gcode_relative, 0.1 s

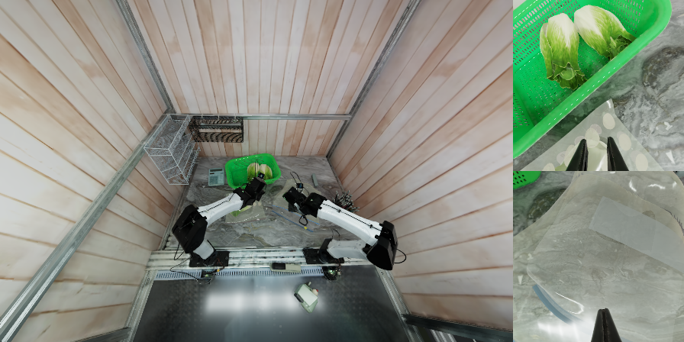R 232 -168 145, 50 -10 -86, -16 -99 2, 0. L 343 56 143, 71 -15 -69, -40 -89 -21, 17. Camera -128 64 886, 63 -2 -77, -2 -100 0

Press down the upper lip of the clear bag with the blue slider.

T1 G91 G1 X0.8 Y0.2 Z-6.0 A0.1 B0.3 C0.2 S0.0
T2 G91 G1 X-8.5 Y3.8 Z-0.2 A0.2 B-0.3 C0.2 S11.3
